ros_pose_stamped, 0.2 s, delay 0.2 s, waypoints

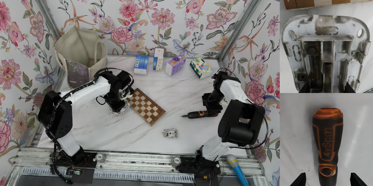R 278 -371 79, -1 -1 -100, -99 -14 1, 61. L 251 130 101, 1 3 -100, -74 -67 -3, 42. Camera -150 -14 859, 55 2 -83, 4 -100 0
right_pose: {position: {x: 0.2776, y: -0.3713, z: 0.0791}, orientation: {x: 0.757, y: -0.654, z: 0.000, w: 0.006}}
right_gripper: {position: 0.0611}
left_pose: {position: {x: 0.2514, y: 0.1295, z: 0.1014}, orientation: {x: -0.914, y: 0.405, z: 0.001, w: 0.019}}
left_gripper: {position: 0.0425}

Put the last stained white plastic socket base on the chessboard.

right_pose: {position: {x: 0.2771, y: -0.3711, z: 0.0789}, orientation: {x: 0.759, y: -0.651, z: -0.002, w: 0.005}}
right_gripper: {position: 0.0615}
left_pose: {position: {x: 0.2943, y: 0.0470, z: 0.0934}, orientation: {x: -0.653, y: 0.757, z: 0.012, w: 0.012}}
left_gripper: {position: 0.0000}
